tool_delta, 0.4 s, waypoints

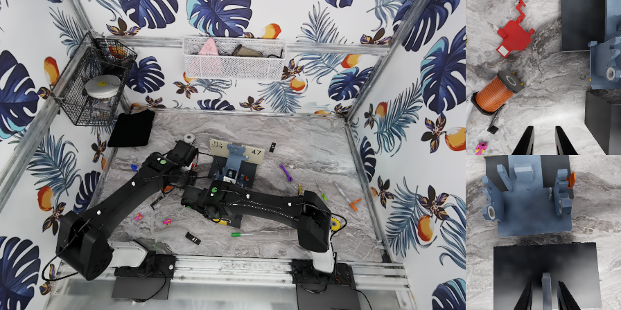R -9 798 345, 14 86 48, 95 3 -32, 25. L -154 781 416, 5 93 37, 97 4 -25, 20. Camera 936, 2 83 56, 100 -2 0

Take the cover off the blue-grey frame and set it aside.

R488501513501496496501 L500500500500500500499
